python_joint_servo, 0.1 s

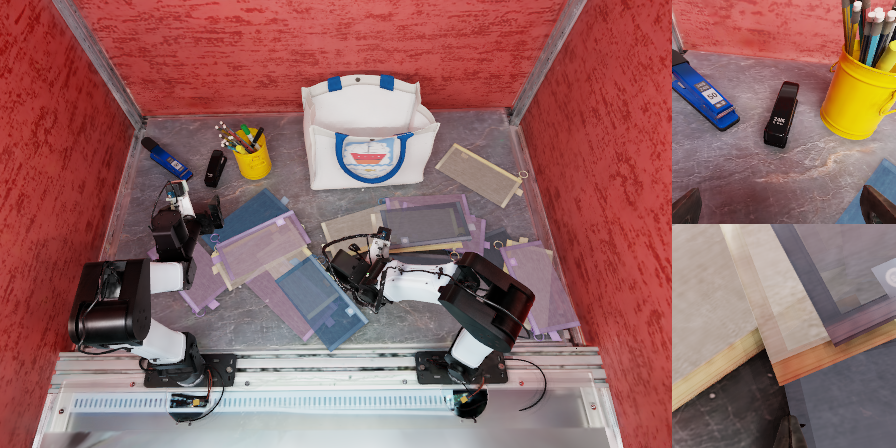R joints 56 93 41 -23 32 69, 242 -123 14, 57 -15 -81, -28 -96 -3, 0. L joints 4 89 21 50 3 -5, 391 321 97, 95 1 -33, 4 -99 9, 95. Camera -142 -30 982, 47 0 -88, -1 -100 -1
right.servo_j([0.971, 1.629, 0.717, -0.410, 0.566, 1.196])
right.gripper.move(0.000)
left.servo_j([0.066, 1.548, 0.363, 0.868, 0.050, -0.087])
left.gripper.move(0.095)

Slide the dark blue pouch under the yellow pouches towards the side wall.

right.servo_j([0.960, 1.605, 0.705, -0.441, 0.558, 1.183])
